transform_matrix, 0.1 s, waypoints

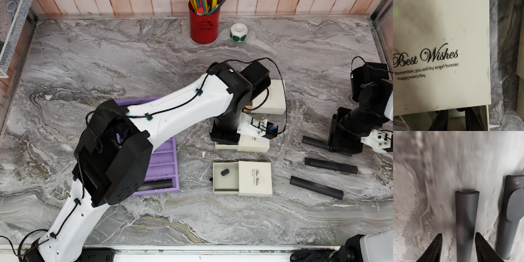R 294 -339 22, 4 0 -100, -95 32 -4, 42. L 309 -66 23, -1 -9 -100, -98 22 -1, 22. Camera 29 8 693, 40 1 -92, 0 -100 -1
right matrix: -0.317 -0.947 0.043 0.294 -0.948 0.318 0.004 -0.339 -0.017 -0.039 -0.999 0.022; gripper: 0.042
left matrix: -0.218 -0.976 -0.007 0.309 -0.972 0.218 -0.093 -0.066 0.092 -0.013 -0.996 0.023; gripper: 0.022

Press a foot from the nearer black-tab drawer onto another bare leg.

right matrix: -0.305 -0.952 0.005 0.286 -0.952 0.305 0.009 -0.335 -0.010 -0.002 -1.000 0.011; gripper: 0.043
left matrix: -0.212 -0.977 -0.037 0.303 -0.972 0.215 -0.100 -0.064 0.106 0.015 -0.994 0.017; gripper: 0.021
